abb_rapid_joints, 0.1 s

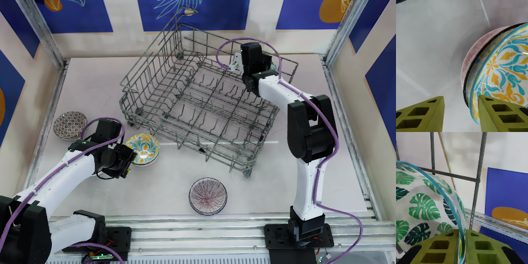R joints 17 118 89 -5 37 -71, 570 -249 176, 80 -40 -45, 43 -14 89, 4. L joints -15 66 36 -39 9 -76, 224 217 74, 29 -23 -93, 81 -46 37, 29. Camera -179 -4 938, 52 0 -86, -2 -100 -1
T_ROB_R: MoveAbsJ [16.6,118.1,89.2,-4.7,37.4,-70.8], vmax, fine, tool0;
T_ROB_R: g_MoveTo 4.3;
T_ROB_L: MoveAbsJ [-15.1,66.0,35.6,-38.8,8.5,-75.6], vmax, fine, tool0;
T_ROB_L: g_MoveTo 28.6;

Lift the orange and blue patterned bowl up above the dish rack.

T_ROB_R: MoveAbsJ [16.6,119.7,87.0,0.2,36.3,-71.1], vmax, fine, tool0;
T_ROB_R: g_MoveTo 0.0;
T_ROB_L: MoveAbsJ [-15.6,66.5,35.2,-35.4,6.7,-76.0], vmax, fine, tool0;
T_ROB_L: g_MoveTo 24.3;
